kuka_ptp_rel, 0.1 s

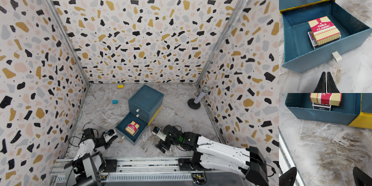R joints 59 57 33 -31 -1 0, 133 -77 96, 29 49 -82, 87 -50 0, 94. L joints 25 59 12 -36 60 85, 168 221 51, 44 -76 -48, -88 -48 -4, 5. Camera -121 67 885, 64 -2 -77, -1 -100 1

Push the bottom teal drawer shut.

R: GRIP(94.2)
L: PTP_REL {A1 -0.13, A2 0.00, A3 0.02, A4 0.13, A5 -0.13, A6 -0.16}
L: GRIP(3.9)
